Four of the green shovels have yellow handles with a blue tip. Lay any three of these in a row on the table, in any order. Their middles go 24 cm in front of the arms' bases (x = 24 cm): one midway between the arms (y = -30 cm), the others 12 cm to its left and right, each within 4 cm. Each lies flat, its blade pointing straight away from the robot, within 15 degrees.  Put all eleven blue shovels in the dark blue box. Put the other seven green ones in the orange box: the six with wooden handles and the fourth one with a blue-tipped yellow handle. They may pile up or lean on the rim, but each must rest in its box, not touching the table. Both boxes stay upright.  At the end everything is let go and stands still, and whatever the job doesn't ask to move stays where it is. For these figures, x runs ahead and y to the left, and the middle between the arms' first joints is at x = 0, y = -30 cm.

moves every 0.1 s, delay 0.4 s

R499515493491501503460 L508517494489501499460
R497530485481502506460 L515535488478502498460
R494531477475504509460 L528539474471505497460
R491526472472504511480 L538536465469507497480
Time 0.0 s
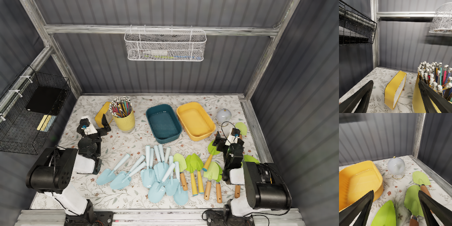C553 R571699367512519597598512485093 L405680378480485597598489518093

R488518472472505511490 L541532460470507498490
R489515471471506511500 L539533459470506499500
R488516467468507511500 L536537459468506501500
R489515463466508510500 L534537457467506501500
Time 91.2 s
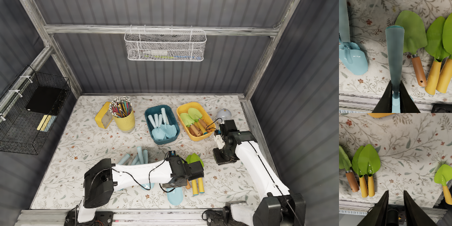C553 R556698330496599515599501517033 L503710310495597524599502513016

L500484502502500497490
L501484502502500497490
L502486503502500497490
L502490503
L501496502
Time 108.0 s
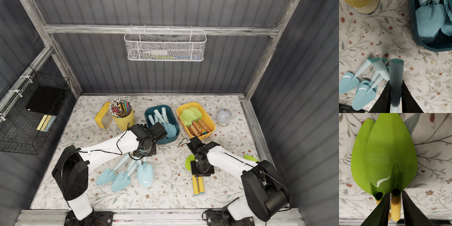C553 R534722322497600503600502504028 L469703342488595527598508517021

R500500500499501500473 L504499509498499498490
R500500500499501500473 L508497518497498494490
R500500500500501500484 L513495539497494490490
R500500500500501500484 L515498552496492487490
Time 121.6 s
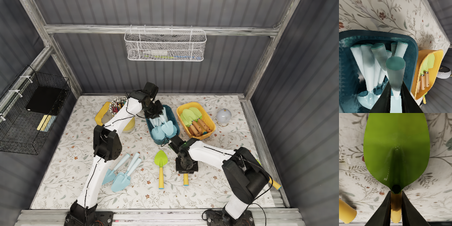C553 R517723326498600502600502498021 L487704400541587527580452535021

L500505502
L499505500
L497503499
L497503499
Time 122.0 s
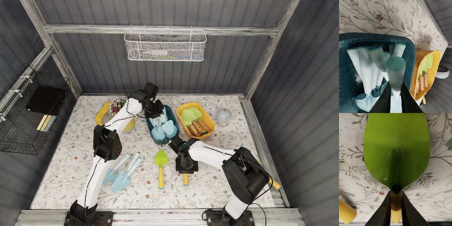C553 R517723326498600502600502498021 L488704402542586528580450533021

L497503498
L497503498
L497503498
L497503499
L497503498
L497503499
L497503499
R500500500500499500514 L497502498498500502514
R500500500500499500511 L497502498498500502511
R500500500500499500509 L498501500499499502509
L503491502
L509480505505500495500
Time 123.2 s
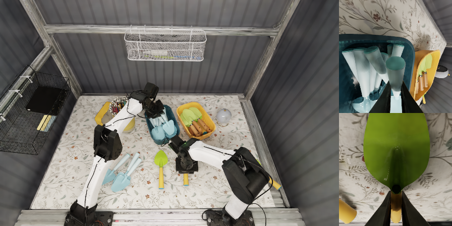C553 R517723326498600502600502498021 L488705402544585528580449532021

L510479505505500495500
R506486493498498498500 L504468504507500495500
R513472486495495496500 L497457501508499496500
R521449487496489497500 L484438493510499500500
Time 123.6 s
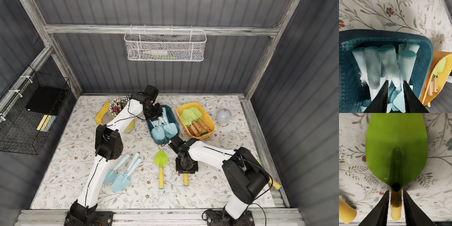C553 R517723326498600502600502498031 L485711401538590524583456535031

R525429493499483500500 L474424486513499503500
R544439500499480500500 L465432467511501511500
R564461502496478498500 L459450450508504518500
R581485498493478495500 L462482435502508524500
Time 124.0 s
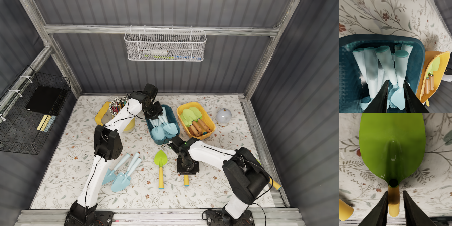C553 R518722324500600499600500500031 L485708401539588526582454534031

R584496495493476495500 L466507428498512528500
R584498493494474497500 L474523424496518530500
R582496495495474498500 L477527423496523532500
R582496497496474498500 L475523425499526531500
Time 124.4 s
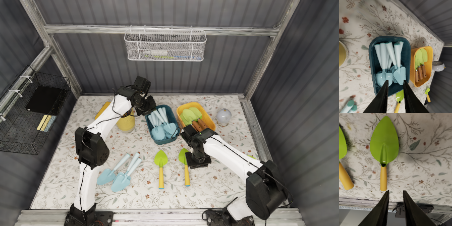C553 R531704326498600501599502517031 L475685391532588536586457528031

R581497497496474498500 L473518427501528531500
R581497496495475499500 L471517427501529530500
R580498497495475499500 L470517427501530530500
R580498500495477499500 L470520426500529530500
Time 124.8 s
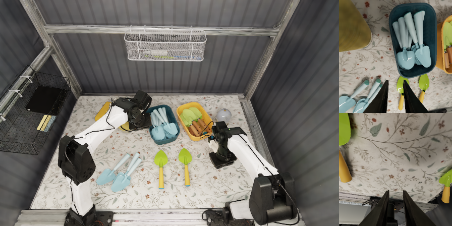C553 R559705326502600495595500531031 L467691367512595528598485512031

R581497504497479499500 L470522425499528529500
R571496504498484499500 L473520434498522524500
R562496503499489500500 L475517442498515519500
R542496502500494500500 L480513459499509513500
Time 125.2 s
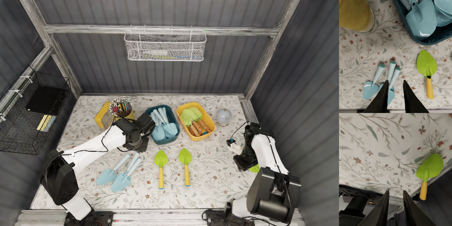C553 R585706323504599489589502545031 L460697342493596527597512481031

R529495502501499501500 L484510469499506508500
R515495501 L487506483500502505500
R508495501 L488504490500500504500
R503496500 L489503494500499504500
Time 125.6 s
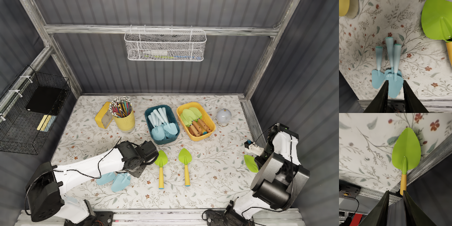C553 R608707322506599486584503554031 L456702321481594528585530457031

R503496500 L489503494500499504500
R502497500 L489503494500499504500
R500498499 L489503494500499504500
R498499498 L491502495500499503500
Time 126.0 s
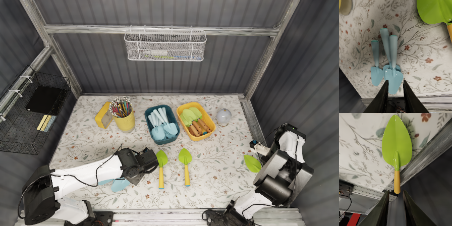C553 R613706323506599486584503555031 L455704316480594529582532453031

R497500498 L494500497
R498500499 L496500499
L498500499
hold
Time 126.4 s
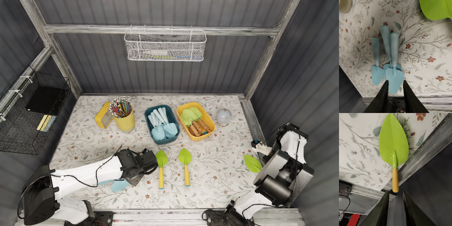C553 R614705323507599487584502554031 L453704316478593529582534453031

hold
hold
hold
R507509503502497498500 L503502504504502497491
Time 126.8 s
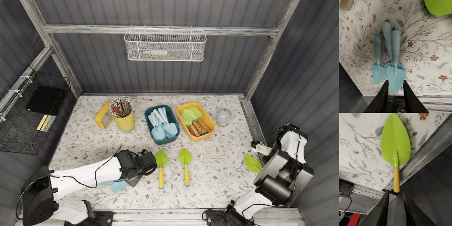C553 R613705323505599486584503554031 L452704315477593529581535454031

R514519506504495496500 L506503508509503495491
R515532503504495496500 L507505509512505492495
R512542499502496497500 L509506510514506491500
R508539497501497498500 L509508511514508490500
R506532498501498498500 L511509513514509489500
R505523499 L510518517512508491500
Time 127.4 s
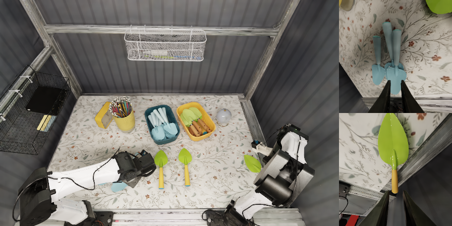C553 R615708323506599488583501556031 L451705315478592532581535454023

R504519498501499498500 L510524520510507492500
R502515497500500499500 L507526520506505495500
R500513496499500500500 L505523520503502497500
R499509497 L505517518502501498500
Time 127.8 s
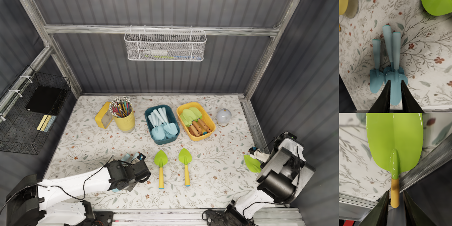C553 R616719320506599487582503557031 L449710315487589543581535453023

R498507497 L504515514
R499506498 L502512510500501499500
R499506498 L500510507499500500500
R499505498 L502507506
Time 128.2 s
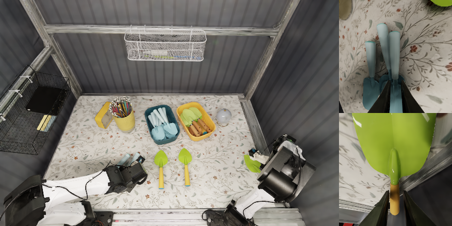C553 R617722320506599487582503557031 L448718318490588547580535452023

R499505497 L503505505
R499504498 L503504504
R500502499 L503504504
L503504504
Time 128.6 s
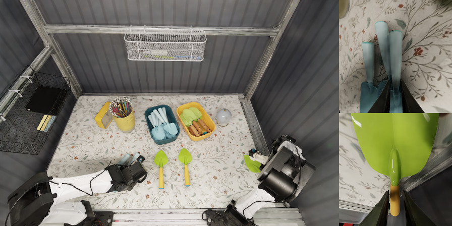C553 R616722320505599487582503557031 L447721320489588547580536452023

L503504504
L503503502
L503502501
L502501500
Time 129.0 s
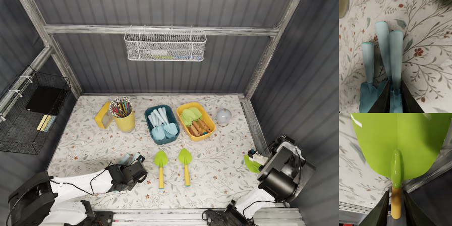C553 R616723319505599487582503557031 L447721320489588547580536452023

hold
hold
hold
hold
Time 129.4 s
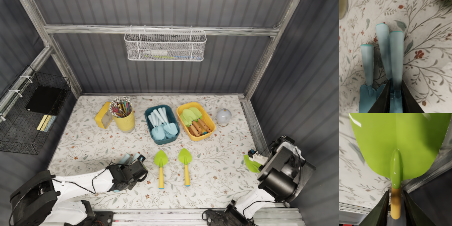C553 R616724319506599487582503557031 L448722321489588547580536452023

hold
R500500500500500500469 L499500499500500500477
R500500500500500500469 L499500499500500500477
R500500500500500500482 L499500500500500500485
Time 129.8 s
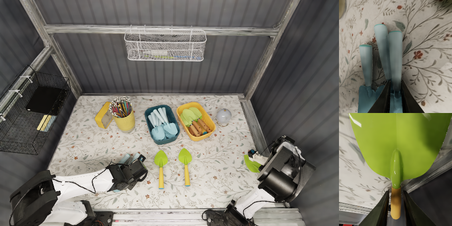C553 R616724319506599487582503557031 L448722321490588547580535452023

R500500500500500500482 L499500500500500500485
R500500500500500500482 L499500500500500500485
hold
hold
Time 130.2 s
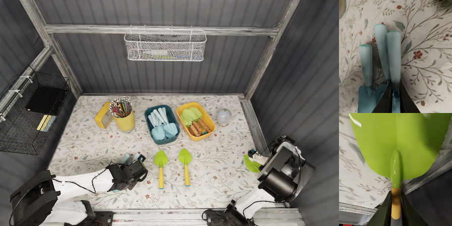C553 R616724319506599487582503557019 L448722321490588546580534451016

R496495496498500502490 L495496496499500502490
R493490493497500503490 L491492493497500505490
R491478491496500504490 L489481492497500505490
R491466491496500504490 L491470493497500505490
R497451497 L497456497
R500442500501500499490 L502446502501500500490
R503449503503500497490 L507451505503500497490
R504460505504500496490 L509461506504500496490
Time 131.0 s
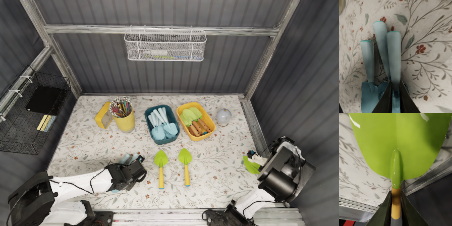C553 R614722317502599483582508557019 L445721319487589544579536450016

R502475502 L506477504503500498490
R501484501 L505486502
R500488500 L504490502
R500489501 L504490503
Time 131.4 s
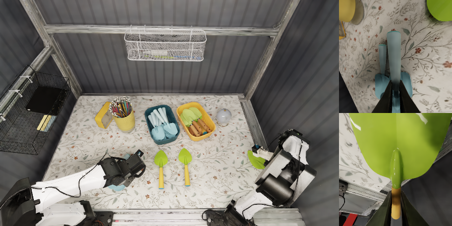C553 R616709319504599486582505557019 L447707320488589545580535451016

R501489501 L505489504502500498490
R502489502 L506489504503500497490
R502492501 L505491504503500498490
R501496501 L503494502
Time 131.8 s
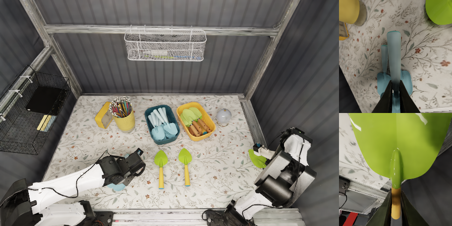C553 R616706319504599486582505557019 L447705320488589545579536451016

L501496502
L501497501
L500498501
hold
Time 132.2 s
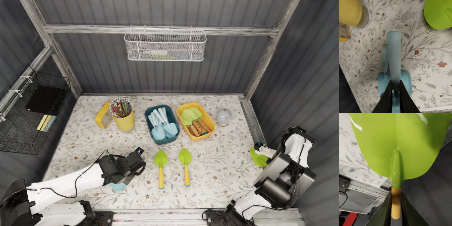C553 R616704319506599487582502557019 L448703321489588546580535451016

hold
hold
hold
hold
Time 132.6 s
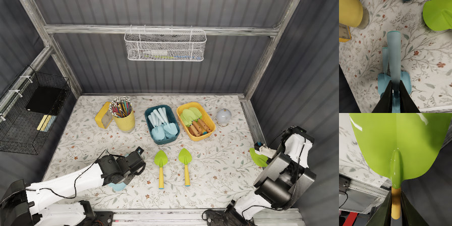C553 R616704319506599487582503557019 L448703321490588546580535451016

R485501500501509501490 L504497511500494498490
R469501501503519501490 L508494522501487497490
R443501499504526502490 L515490542502478496490
R421502497505529503490 L518490555501472496490
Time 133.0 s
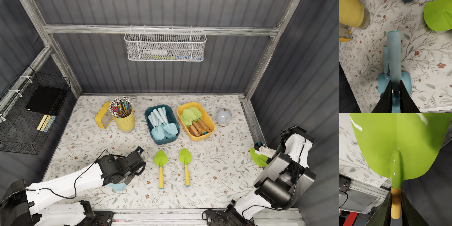C553 R616704319506599487582503557019 L448702321489588547580535452016

R412503496505530505490 L519490562502469495490
R412503496505532505490 L519490562503468495490
R418504497505532505490 L519490561504469495490
R422505498505531505490 L518491561505469494490
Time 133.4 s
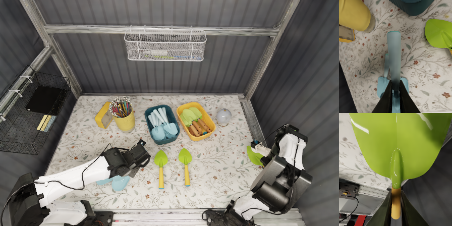C553 R607703320506599489589499546019 L453699330487587547587533463016

R426505499505531505490 L518492562506470492490
R428506500505531505490 L517493562508471491490
R429506500504529505490 L517495561509473489490
R429506500504527505490 L517498560510475488490
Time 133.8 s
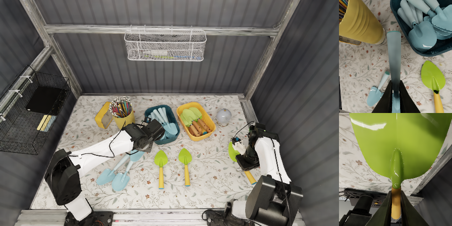C553 R583702322504600495595498530019 L463694349481586547596527489016

R437505501503522504490 L515514556509478490490
R444505503503517504490 L515529554507480492490
R459504505502510503490 L507550537500486498490
R469503506502504502490 L502563523494491503490
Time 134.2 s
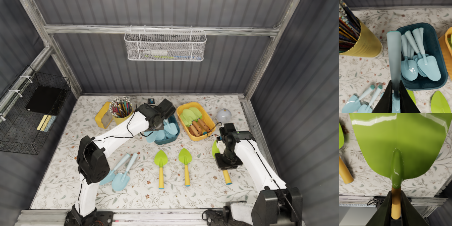C553 R557702323500600500600500510019 L476687374479583552597510522016

R481502506502502502490 L494560508491496507490
R489502506 L494548506492498506490
R493503505 L492534503494499505490
R494503506 L492525504496499504490
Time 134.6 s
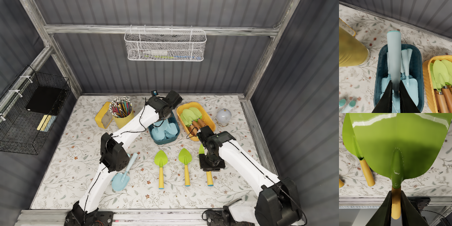C553 R541702322498600501600502501019 L484692391479580557592497539016

R494503505 L492521503496499503490
R494503505 L492520503496499503490
R495502504 L492520503496499503490
R496502503 L492519503497499503490
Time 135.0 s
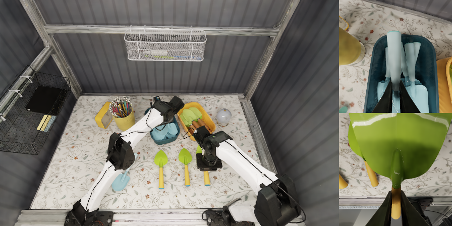C553 R538702322498600501600502500019 L485703391475582552592503540016

R498501502 L492518502496499503490
L491518503497499503490
L492517502497499503490
L495512501497500502490
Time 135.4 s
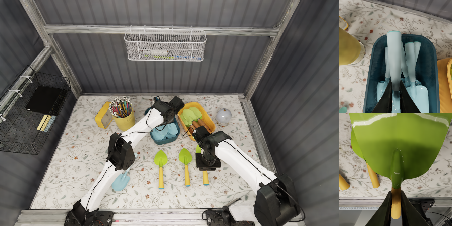C553 R537703323498600502600503499019 L485704392475582552592503540016

L499507500
L501503499
L502501499
L502501499
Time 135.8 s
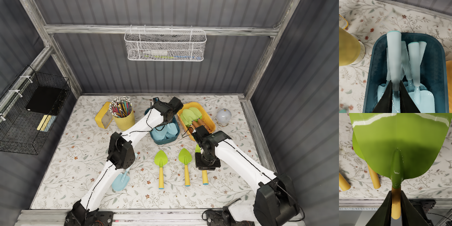C553 R537703323497600503600503499019 L483707392473582550591505542016

L502501499
hold
hold
hold
hold
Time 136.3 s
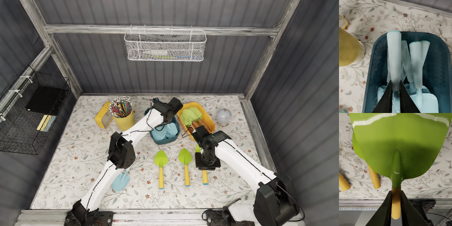C553 R537703323497600503600503499019 L482708393472583549591506542016

hold
L501500499500500500514
L501500499500500500511
L500500499500500500509
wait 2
